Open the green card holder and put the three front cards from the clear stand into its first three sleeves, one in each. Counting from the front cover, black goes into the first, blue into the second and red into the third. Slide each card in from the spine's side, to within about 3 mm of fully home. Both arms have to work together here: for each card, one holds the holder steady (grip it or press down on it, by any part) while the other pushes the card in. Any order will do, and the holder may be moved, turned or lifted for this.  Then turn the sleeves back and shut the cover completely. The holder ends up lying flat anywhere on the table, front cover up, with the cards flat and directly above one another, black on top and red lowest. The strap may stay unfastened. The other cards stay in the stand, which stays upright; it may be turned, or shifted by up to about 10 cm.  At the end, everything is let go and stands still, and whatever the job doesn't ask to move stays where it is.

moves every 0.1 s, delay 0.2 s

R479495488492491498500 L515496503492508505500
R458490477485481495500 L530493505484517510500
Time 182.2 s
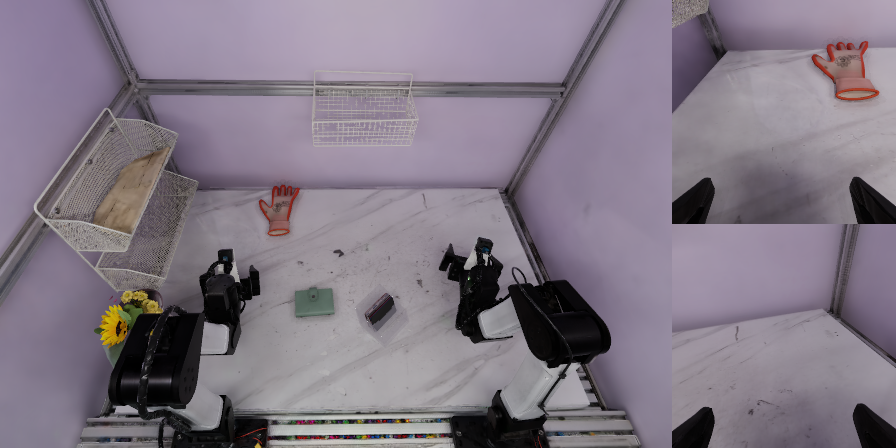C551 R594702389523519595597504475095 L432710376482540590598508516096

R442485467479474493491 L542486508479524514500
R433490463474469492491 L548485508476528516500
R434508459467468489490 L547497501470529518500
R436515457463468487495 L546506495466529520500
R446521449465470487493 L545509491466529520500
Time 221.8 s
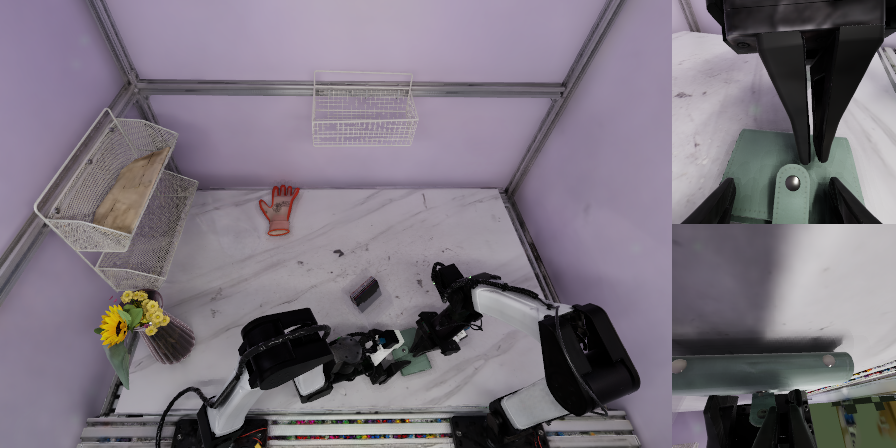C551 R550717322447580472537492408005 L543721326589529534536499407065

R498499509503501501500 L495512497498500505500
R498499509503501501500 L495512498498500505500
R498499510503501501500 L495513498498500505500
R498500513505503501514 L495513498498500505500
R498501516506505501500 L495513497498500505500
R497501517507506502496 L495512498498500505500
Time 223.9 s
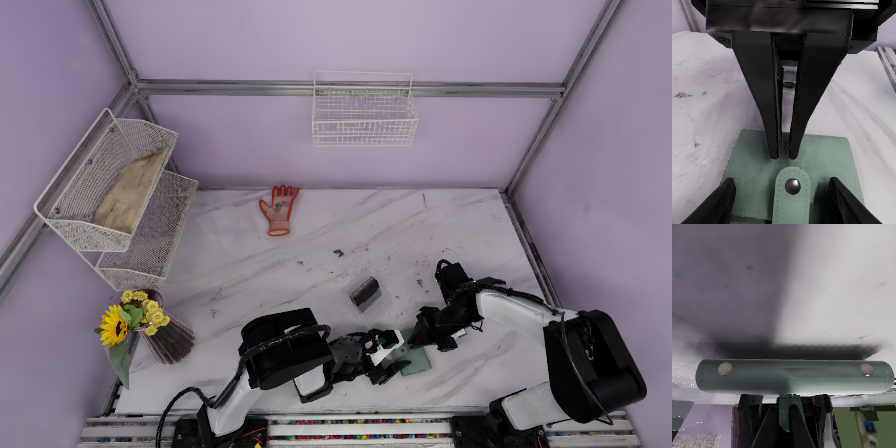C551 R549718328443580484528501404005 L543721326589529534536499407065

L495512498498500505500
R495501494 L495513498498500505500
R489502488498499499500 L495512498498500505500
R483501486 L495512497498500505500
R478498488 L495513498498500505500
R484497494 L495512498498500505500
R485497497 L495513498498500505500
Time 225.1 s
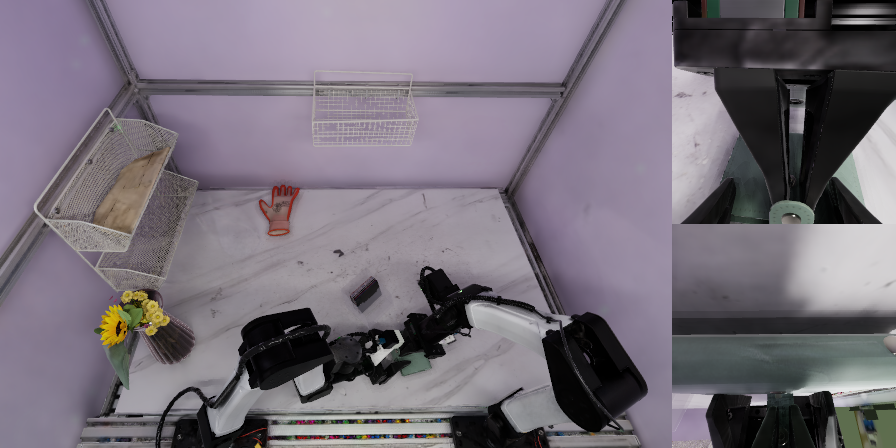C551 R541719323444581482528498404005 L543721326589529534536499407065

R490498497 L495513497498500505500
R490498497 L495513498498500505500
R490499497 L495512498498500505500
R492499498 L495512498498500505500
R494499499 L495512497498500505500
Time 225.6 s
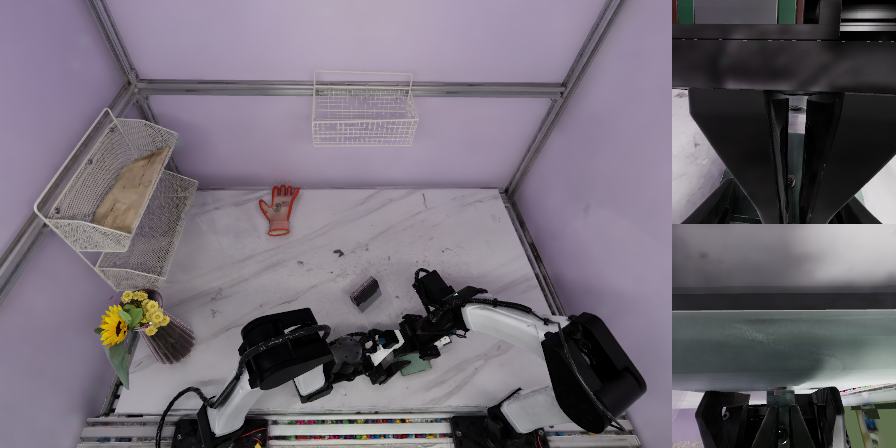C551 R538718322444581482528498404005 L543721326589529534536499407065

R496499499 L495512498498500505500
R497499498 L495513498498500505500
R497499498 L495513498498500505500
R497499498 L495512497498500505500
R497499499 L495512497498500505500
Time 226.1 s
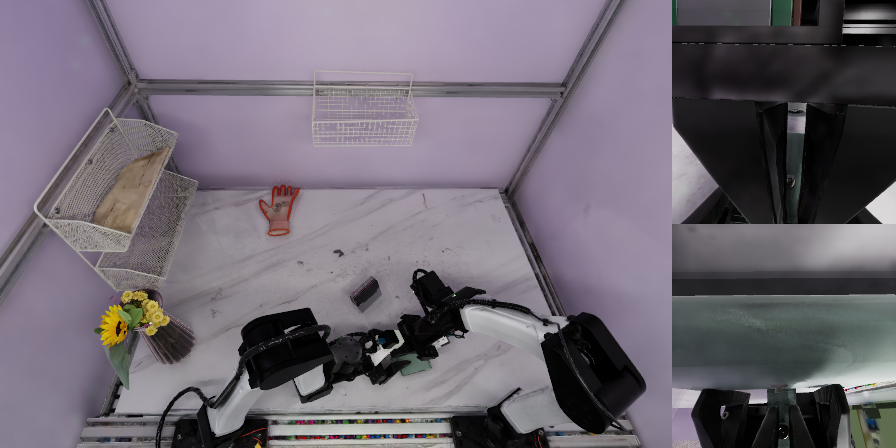C551 R537718322444581482527498404005 L543721326589529534536499407065

L495513498498500505500
L495513498498500505500
L495512498498500505500
L495512498498500505500
L495512498498500505500
L495512497498500505500
R511486503 L495512497498500505500
R522471507501500498500 L495512498498500505500
R528460509503498497500 L495512498498500505500
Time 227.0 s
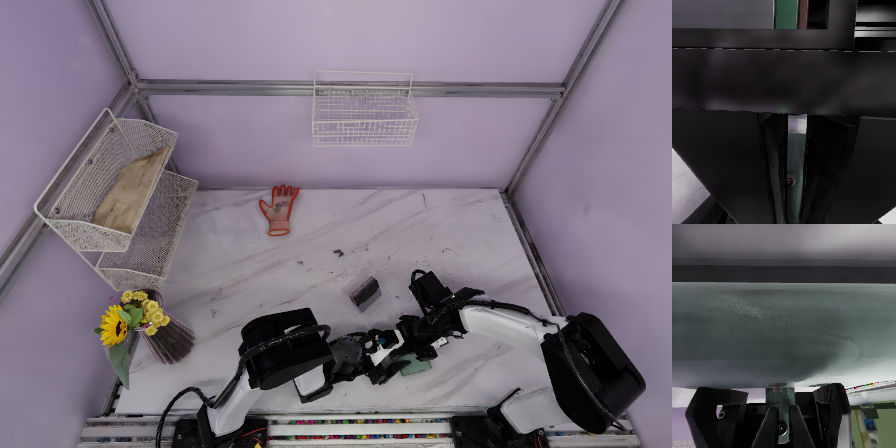C551 R536718322444581482528498404005 L543721326589529534536499407065

R529457510504496496500 L495512498498500505500
R522469505511487494512 L495512497498500505500
R516480503518480494512 L495512498498500505500
R509485505524475494518 L496498498498500505500
R505485511529472495513 L497483499498500505500
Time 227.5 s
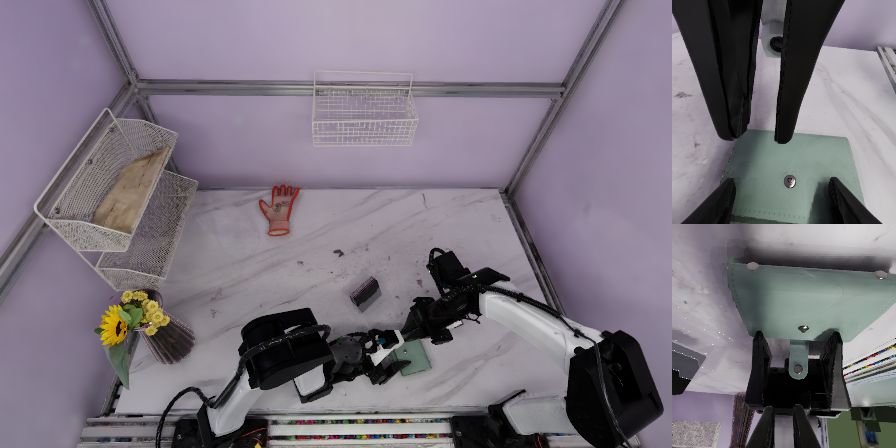C551 R544704328446584489533510406017 L543721326589529534536499407065

R501483516532471496518 L499468500499500505500
R500483519534470497512 L501454502
R498482522535470497518 L505457504502500497500
R496481524537470497513 L510456506504499491500
R495479526538470498518 L515455509506499486500
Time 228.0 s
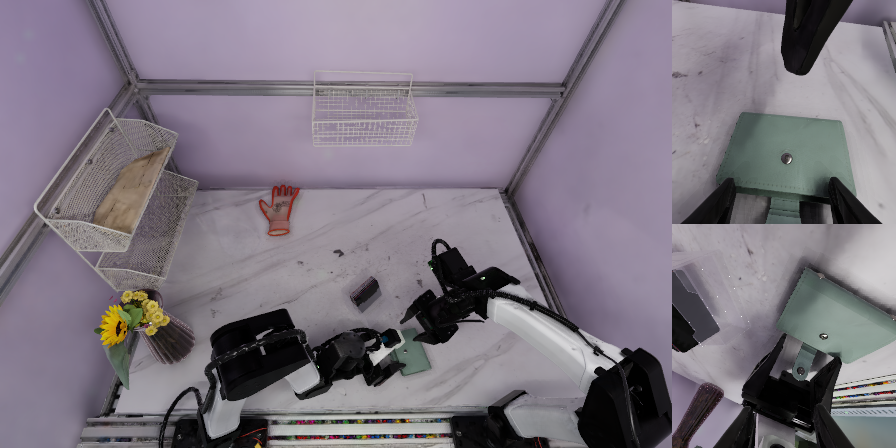C551 R544699331452587502562536430046 L538722323583547530535498406065

R494478527538470499512 L520446511509499482500
R494478527538469499518 L523440513510499479500
R494480526538469498512 L523439513510499479500
R495480526539469498518 L513443509509502482500
R496481526539470498512 L500452504507505486500
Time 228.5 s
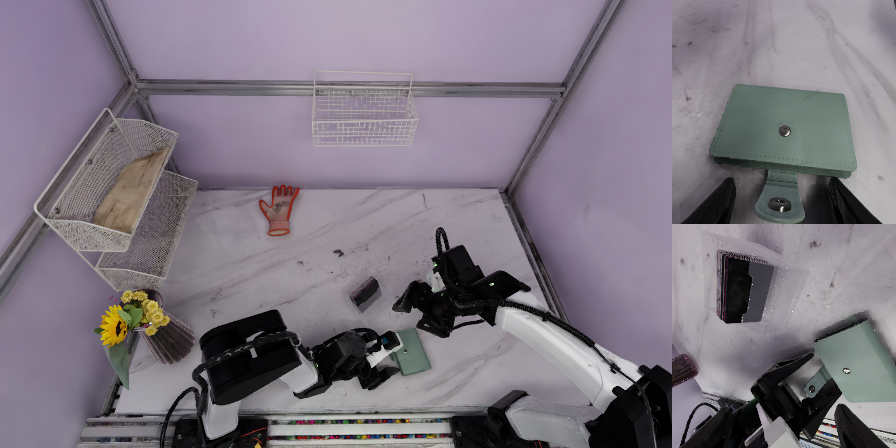C551 R542693338448584518580555475075 L537724323580553529535497407065

R497483526539470498515 L486469497504507492500
R498483527539470498509 L476488491501509499500
R497482527540470499505 L484493491501508499500
R496481526540469499500 L496490493502507496500
R496480525541469499500 L504487496504505494500
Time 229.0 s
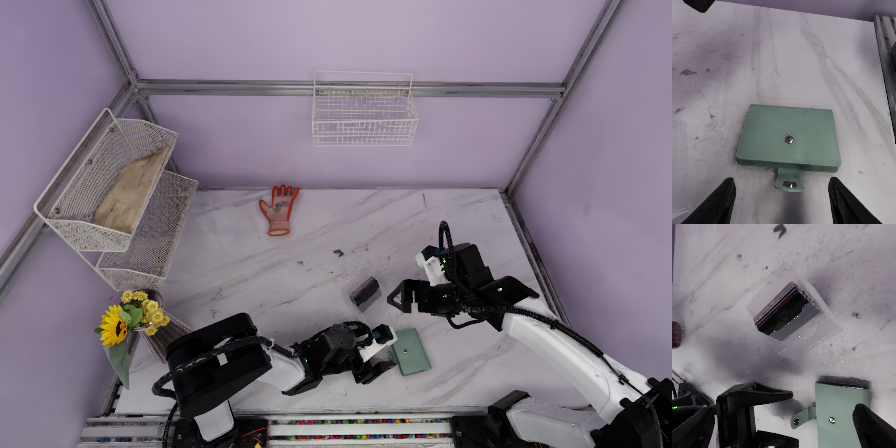C551 R542689346442575532581552526094 L531716322582551526531498405065

R496479525541468499500 L505486499504504493500
R497480524541468500500 L505484500504503492500
R497481523541467500500 L506483501504502492500
R497485522540467499500 L507482503504501492500
R496485521541467499500 L508481504505501491500
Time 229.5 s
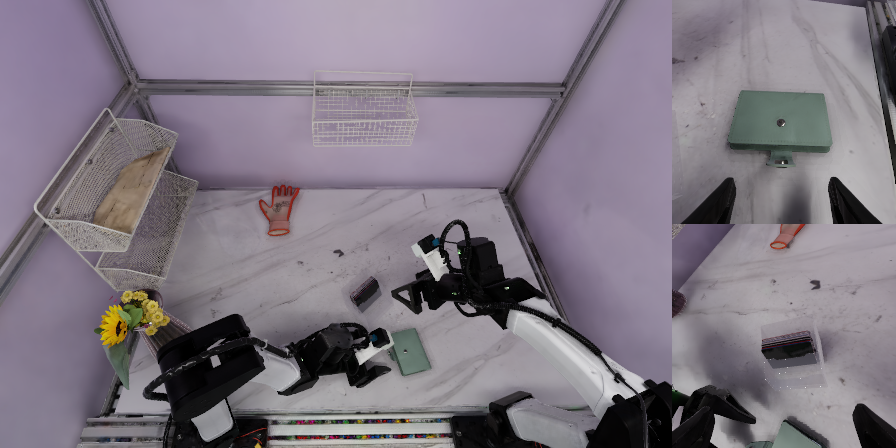C551 R543684354431560539565530569095 L530718320582553522528497404065

R495486514531475500500 L507482504505500492500
R495486508522483501500 L505486504504500494500
R495487504514489502500 L504490503503500496500
R497489504510494502500 L502494502501500497500
R498491505507496502500 L501498501
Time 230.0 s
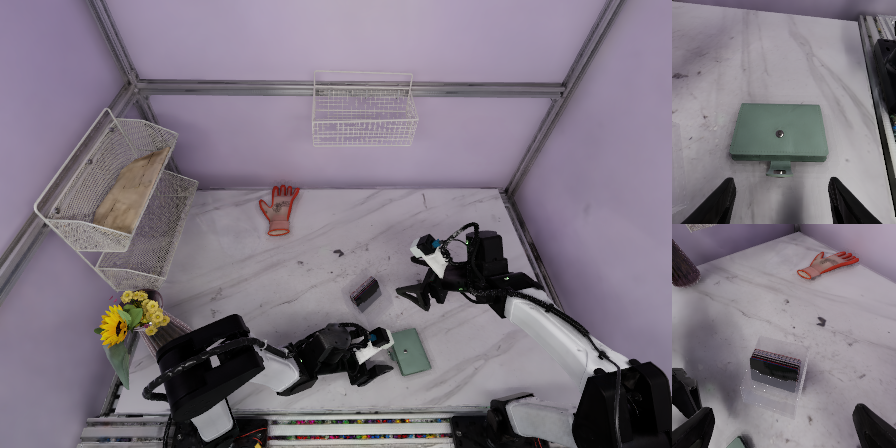C551 R542682358422551536545506589095 L532714321586546523527499404065

R499492506506497502500
R500494505504498502500 L500502500
R500495504503499501500 L499503500
R500496502 L499503500
R499497501 L499503500
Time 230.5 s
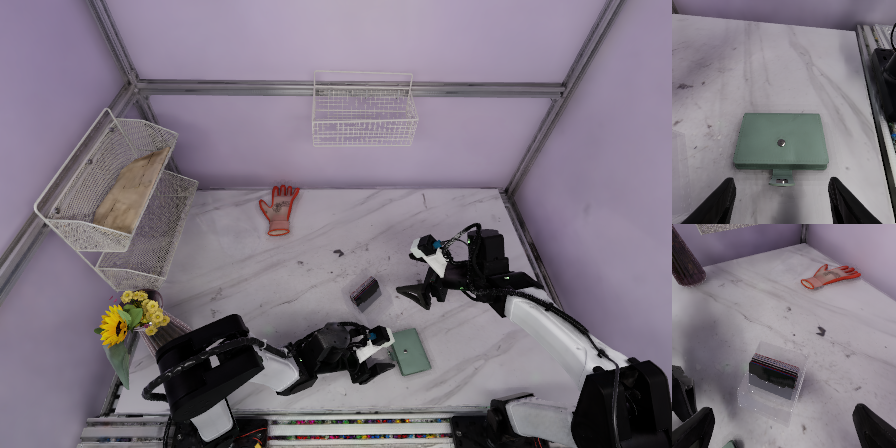C551 R542681359420548536542502591095 L532712321587544523526499404065

R500498501 L499503499
L499503499
L499503499
L499503499
L499503499
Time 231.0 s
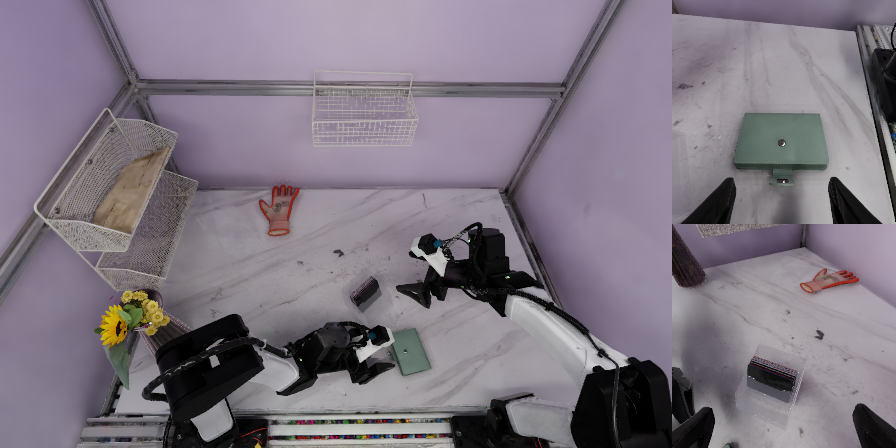C551 R542680359420547536542501591095 L532712322587544523527499404065

L500503499
L501499491485493499500
L503495483471486496500
L505490478460480494494
L506485477455476492494
L505488482452473492494
L506489486451471493500
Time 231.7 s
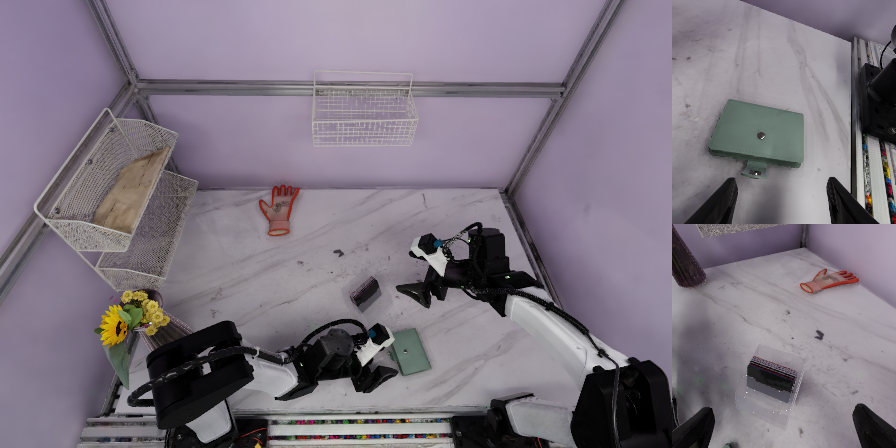C551 R542680359420547536542501591095 L533711314586548519537468413060

L507494497451469494500
L508498505451467495500
L508502513452466496500
L508507515452466497500
L508513515457470499500
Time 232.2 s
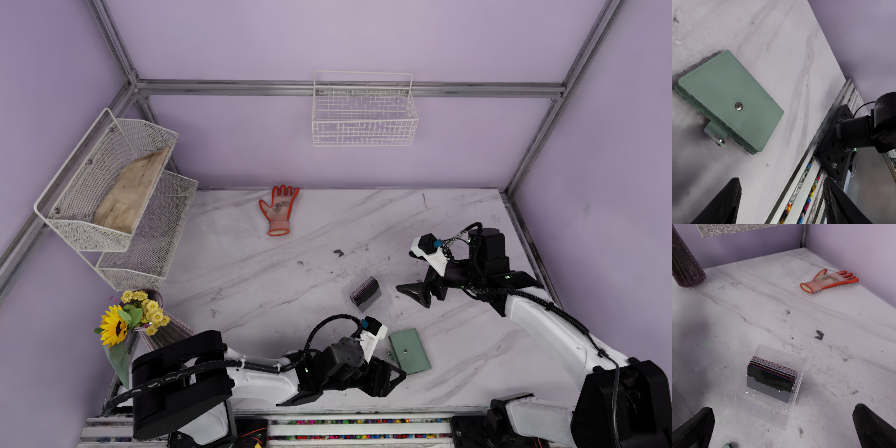C551 R542680359420547536542501591095 L536708310583553517555426462057

L508517514461473501500
L509518511474481502500
L511518508485488502500
L512519506492494502500
L513518506496497502500
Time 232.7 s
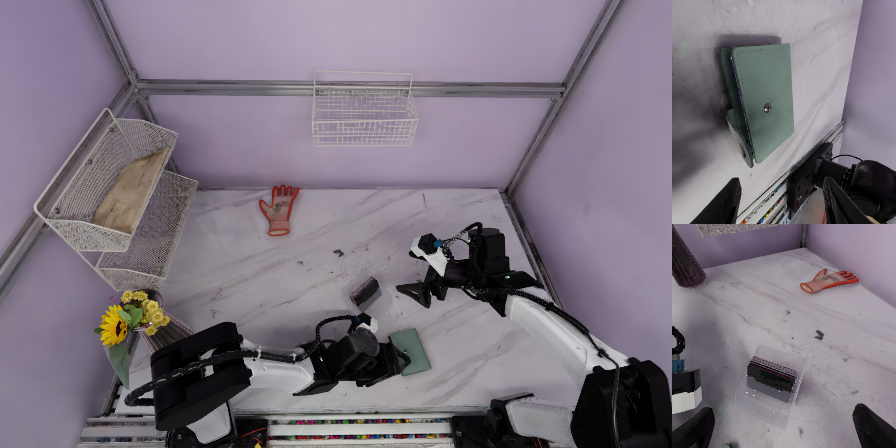C551 R542680359420547536542501591095 L539714314577561517560421512057

L513508505
L512498505
L510493504502499497500
L509493504502499497500
L508494504502499498500
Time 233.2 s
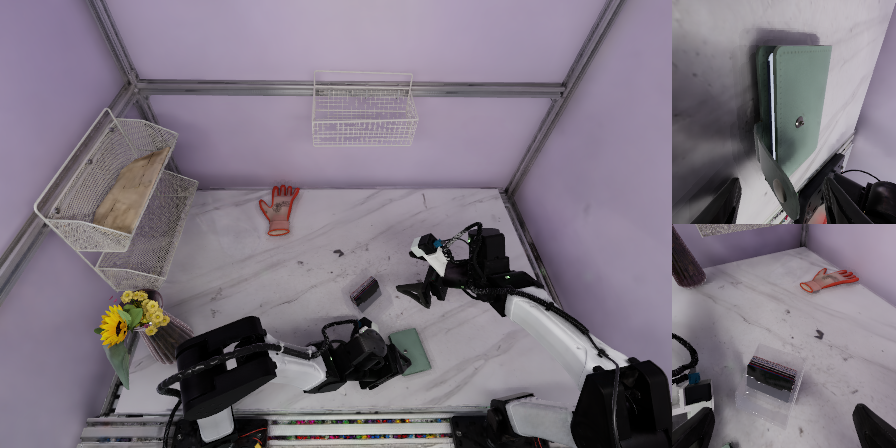C551 R542680359420547536542501591095 L541720314575565516563424517057

L507494504
L506496503
L503499503
L500501502
hold
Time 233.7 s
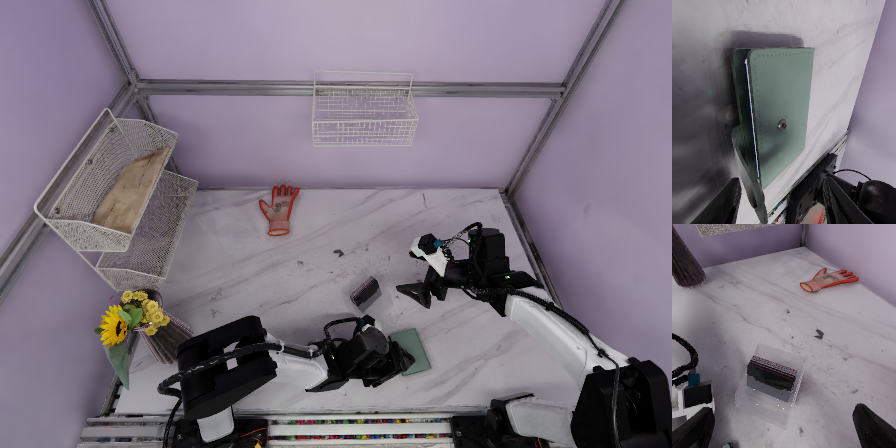C551 R542680359420547536542501591095 L543718315576563516561422517057

hold
hold
hold
hold
hold
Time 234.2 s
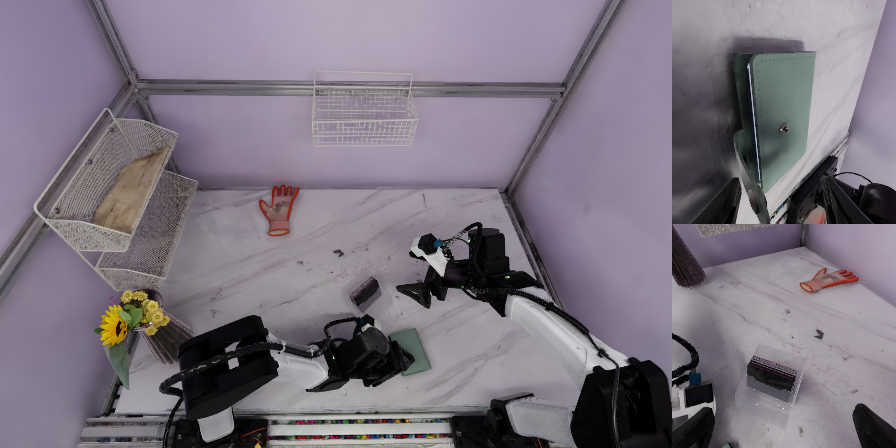C551 R542680359420547536542501591095 L543718316576563518561422517057

L503500500
L506499501
L508499501
L508501501500500499500
L506503500500500498500
L505502500500500497500
L505496500502500492500
L504490500503500488500
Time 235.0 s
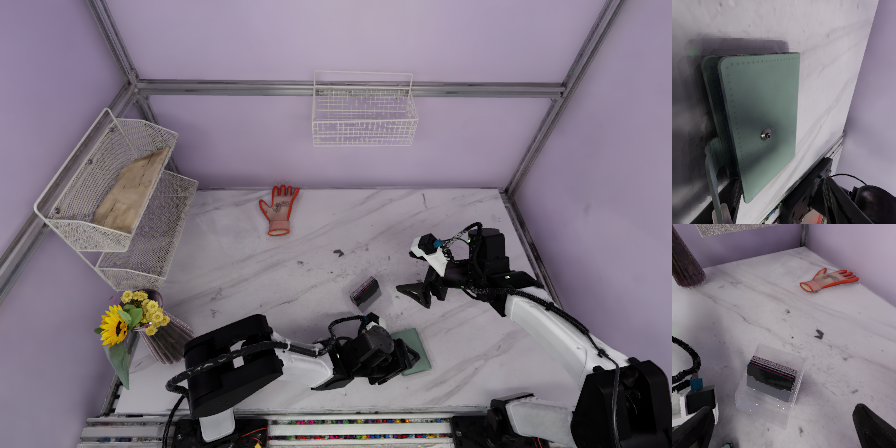C551 R542680359420547536542501591095 L546717317577561518559421516057

L504487499503501486500
L504486499503501486500
L504489499502501489500
L503492499501501492500
L500498498500501496500
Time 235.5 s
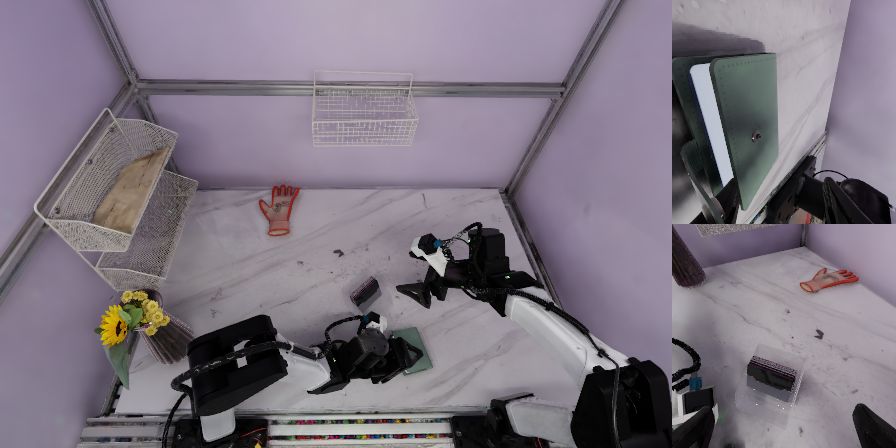C551 R542680359420547536542501591095 L548713318585549521547413513057

L498502497
L497504497
L496506496
L497506497
L498504497
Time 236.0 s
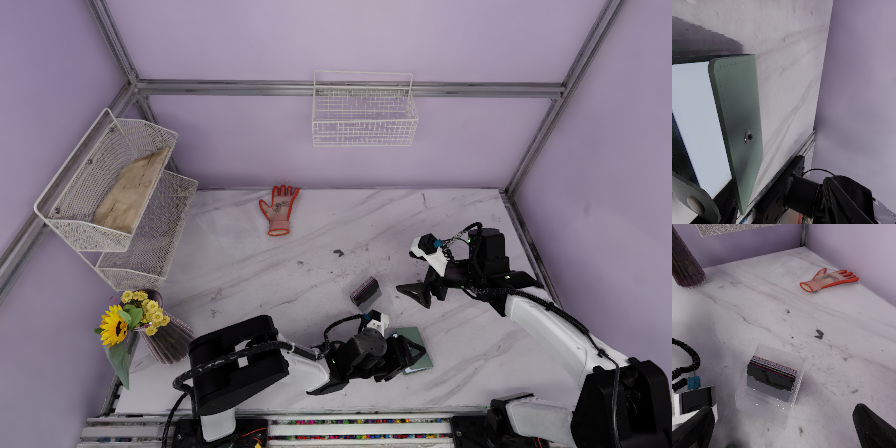C551 R542680359420547536542501591095 L549711318586545522544411512057

L499501498
hold
hold
hold
hold
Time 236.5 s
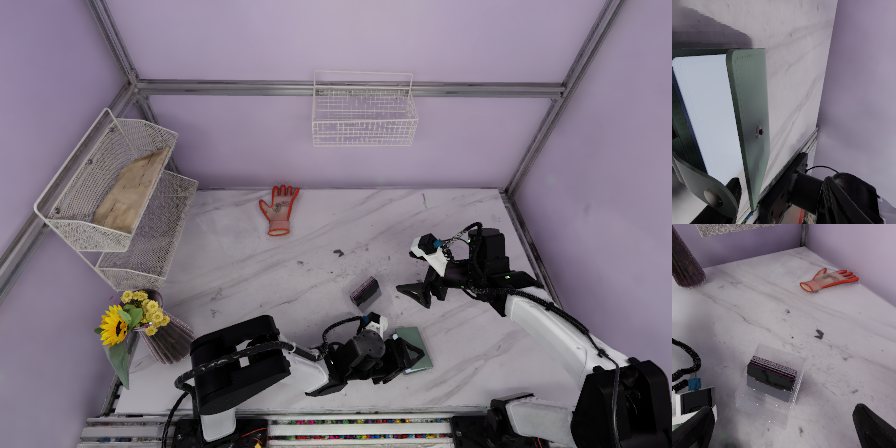C551 R542680359420547536542501591095 L548712317586546520544411513057

L508489503
L516479505500500502500
L526473507499500503500
L532469509
L533477508499500504500
L532489507499499506500
L533506507498499508500
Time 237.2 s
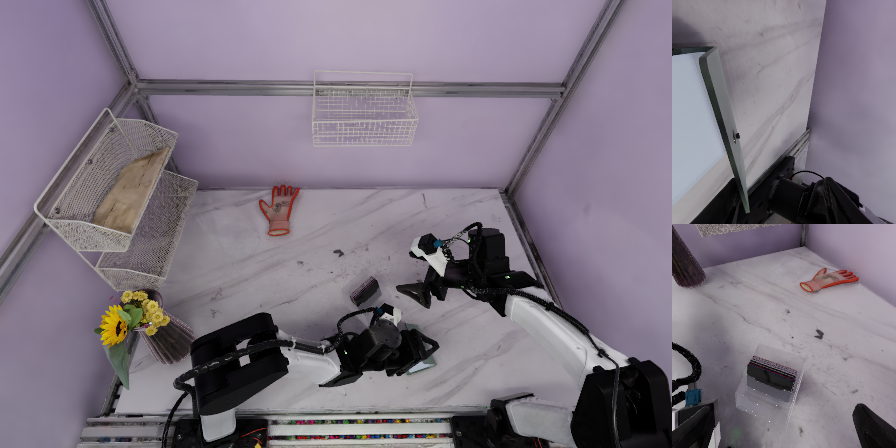C551 R542680359420547536542501591095 L558702320587545520543411512057

L532519508498499509500
L529528508498499510500
L527530509498498509500
L522531507499498507500
L519532506499498506500
